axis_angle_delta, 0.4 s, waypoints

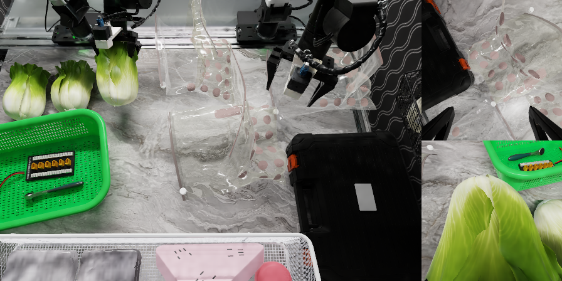R 195 -140 107, 78 -6 -62, -6 -100 1, 74. L 354 290 215, 41 -22 -89, -44 -90 3, 92. Camera 677 113 716, -38 0 -92, 1 100 0

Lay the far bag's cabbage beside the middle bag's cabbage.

right position: 0.4 -0.9 -3.3; rotation: -0.28 -0.72 -0.64 5.4; gripper: 6.4
left position: 0.1 0.0 0.2; rotation: -0.74 -0.65 0.16 0.5; gripper: 9.3
